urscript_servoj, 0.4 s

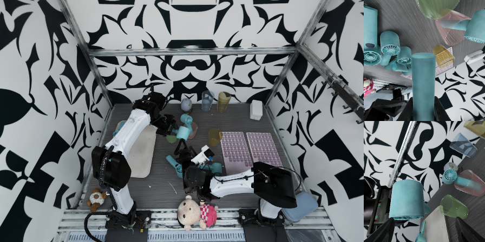R joints 76 102 50 57 71 54, 261 38 231, 100 6 1, 4 -51 -86, 77. L joints -21 102 100 -69 31 -86, 340 88 222, 7 -58 -81, 86 -38 34, 22. Camera -119 66 887, 62 -1 -78, -1 -100 0
servoj([1.3184, 1.7839, 0.8738, 0.9875, 1.2438, 0.9504]) # right
rq_move(38) # right
servoj([-0.3606, 1.7832, 1.7528, -1.2062, 0.5496, -1.5007]) # left
rq_move(192) # left

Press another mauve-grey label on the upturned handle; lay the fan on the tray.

servoj([1.2926, 1.6207, 0.7960, 0.3289, 1.1847, 1.4714]) # right
rq_move(147) # right
servoj([-0.3579, 1.7819, 1.7582, -1.2047, 0.5596, -1.4968]) # left
rq_move(224) # left
